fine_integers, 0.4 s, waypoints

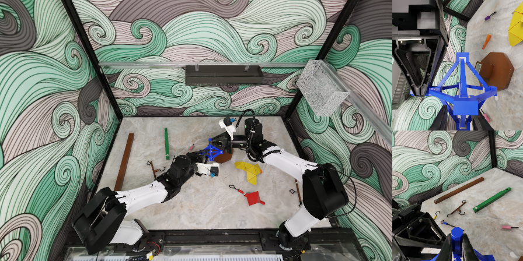R 348 -4 242, 16 97 -20, 91 -22 -36, 13. L 309 24 198, 75 -62 -21, -36 -13 -92, 31. Camera -135 75 876, 65 -1 -76, -1 -100 1
34776,-382,24157,-16331,-9284,-9612,1252,30917,2379,19764,-12594,18134,-17233,3137

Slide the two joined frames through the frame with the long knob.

34710,-379,24122,-16343,-9276,-9589,0,28701,4651,19850,-12983,18185,-16948,3214
